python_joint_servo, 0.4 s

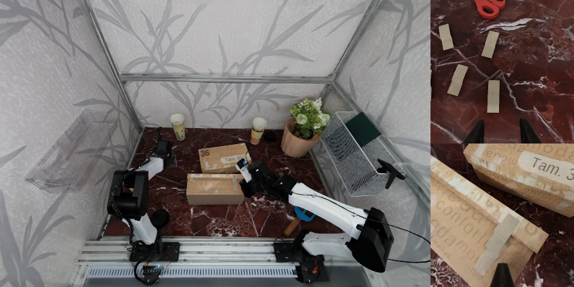R joints 45 72 52 -31 2 9, 244 -68 155, 47 42 -77, 60 -80 -7, 0. L joints -2 99 58 -15 -8 -11, 421 313 68, 56 12 -82, 21 -98 -1, 35. Camera -139 61 879, 65 -1 -76, 0 -100 1
right.servo_j([0.777, 1.251, 0.900, -0.538, 0.033, 0.157])
right.gripper.move(0.000)
left.servo_j([-0.042, 1.721, 1.018, -0.269, -0.147, -0.199])
left.gripper.move(0.035)

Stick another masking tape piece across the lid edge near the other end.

right.servo_j([0.835, 1.308, 0.941, -0.476, 0.137, 0.180])
left.servo_j([0.003, 1.787, 1.001, -0.194, -0.097, -0.140])
left.gripper.move(0.034)
